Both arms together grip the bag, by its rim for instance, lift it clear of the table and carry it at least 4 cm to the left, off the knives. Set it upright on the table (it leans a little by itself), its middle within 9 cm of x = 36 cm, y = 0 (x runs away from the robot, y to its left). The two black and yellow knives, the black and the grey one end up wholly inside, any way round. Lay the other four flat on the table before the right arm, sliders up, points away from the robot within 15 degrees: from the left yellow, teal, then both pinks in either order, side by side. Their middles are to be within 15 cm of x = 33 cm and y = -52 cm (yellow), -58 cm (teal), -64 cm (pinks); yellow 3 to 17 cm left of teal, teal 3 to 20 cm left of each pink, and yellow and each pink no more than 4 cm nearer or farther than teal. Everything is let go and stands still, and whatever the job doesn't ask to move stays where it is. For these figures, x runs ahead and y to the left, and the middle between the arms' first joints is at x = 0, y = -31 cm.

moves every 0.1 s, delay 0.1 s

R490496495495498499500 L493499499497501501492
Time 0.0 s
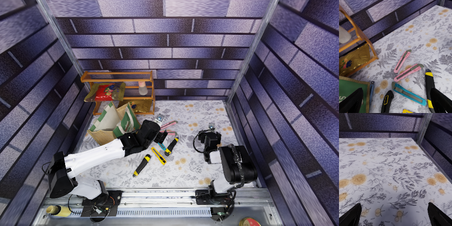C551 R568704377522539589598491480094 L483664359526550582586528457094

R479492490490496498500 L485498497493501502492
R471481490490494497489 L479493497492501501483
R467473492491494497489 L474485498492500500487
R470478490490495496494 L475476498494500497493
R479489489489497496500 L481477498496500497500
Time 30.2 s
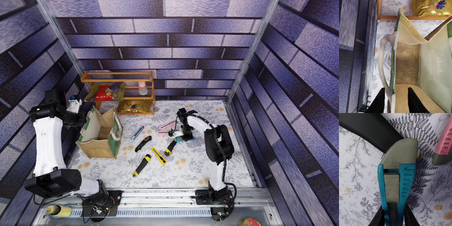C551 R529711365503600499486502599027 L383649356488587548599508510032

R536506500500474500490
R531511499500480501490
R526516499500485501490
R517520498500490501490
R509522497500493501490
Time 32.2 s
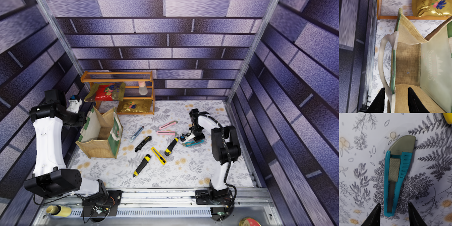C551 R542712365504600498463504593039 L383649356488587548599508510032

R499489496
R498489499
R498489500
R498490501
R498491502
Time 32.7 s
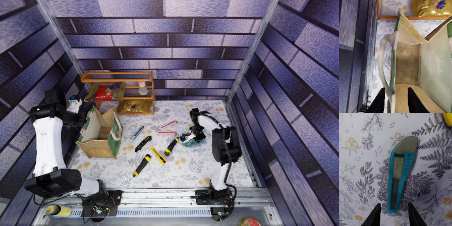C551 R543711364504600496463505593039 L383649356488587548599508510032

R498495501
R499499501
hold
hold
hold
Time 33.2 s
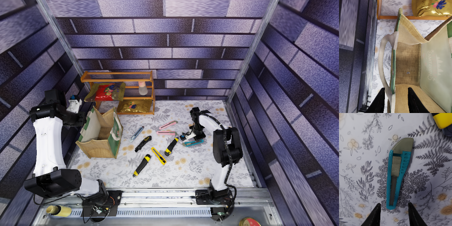C551 R542709364503600498462503593039 L383649356488587548599508510032

R500500500 L508501499498501501500
R500499499499502500500 L515503498497501502500
R500497499499503500500 L528504497496503502508
R500496499499504500500 L538506495495504501508
R500496499499505500506 L542507493494503500509
R501496498499506500506 L543508490494502500505
R501495498500507500505 L542509489493502500508
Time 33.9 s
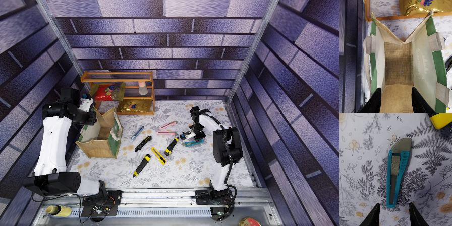C551 R542708364503600497464504593045 L399650358491588546599510500044

R501495499500507500500 L541509489493502500506
R500494499500507500500 L540509489493501501508
R500492500500507500500 L540510491493501501505
R500492500500507500505 L540509493494501501508
R500492499500507500505 L539506495495501500506
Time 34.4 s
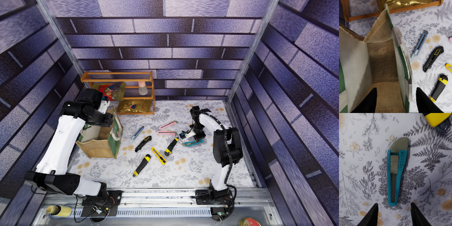C551 R542706365503600497470504595049 L418653357495591542599510490057

R501495498500506500500 L524503495496499500500
R501495498500506500500 L524504496497500500500
R500494499500506500500 L528507496497501500500
R500493500501506500500 L535514497497503500500
R500492500501507500500 L539519498497504500500
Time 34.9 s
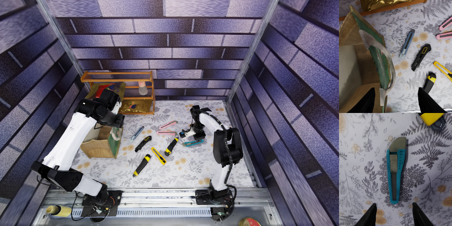C551 R542705364503600496474504597051 L432655357498592539598509484060

R500493500501506500505 L535524499497503500500
R500493501501506500505 L534529499496503500500
R500495501501517500500 L534531499496503501500
R500497500501528500500 L535531500496503501500
R500498499500545500500 L535531499496504500500
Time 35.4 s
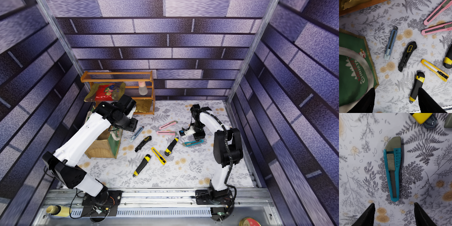C551 R542704365502600497486504599056 L447665357502594535597507476060

R500498499500558500500 L534532499496504500500
R500498500501566500500 L534532498496504500500
R500498500501571499500 L536532497496505500500
R500498501501573499500 L537532496496505500500
R500498501501574499500 L536532495496505500500
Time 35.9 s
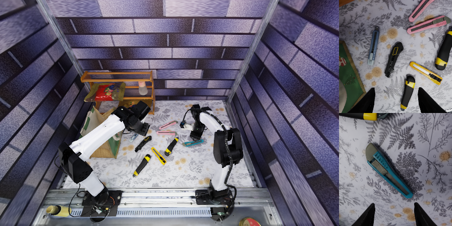C551 R543704364501600495563503578056 L463677357505595532594506468060

R500498501501575499500 L536532495495505499500
R500498502502575499500 L536533494495506499500
R500498503502575499500 L536533494495506499500
R500498503502575499500 L536533493495506499500
R500498503502575499500 L536533493494506499500
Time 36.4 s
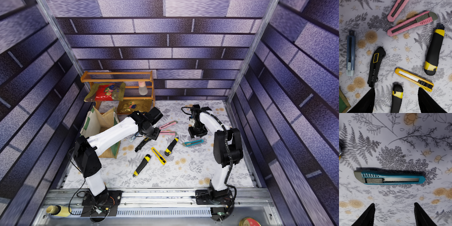C551 R543704364499600495599501511056 L476687357508596528592504460060

R500498503502575499500 L536532493495506499500
R500498504502575499500 L537530494495506499500
R501498504502575499500 L539526495496506498500
R501498504502556499500 L528516496497504498500
R502498504502545498500 L525515496497504498500
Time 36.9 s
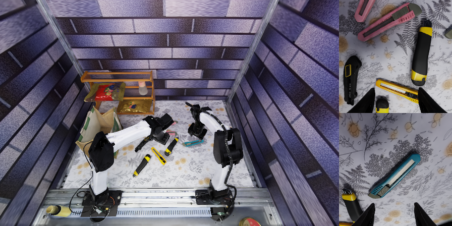C551 R542703363497600497574500433056 L489700356510597522588502453060

R502498504502537498500 L522514495497504499500
R502498504502532498500 L523515495497504499500
R502498504502524498500 L517514493497504500500
R502504504502517498500 L513513492497503501500
R502508504503512498500 L512510494497503501500
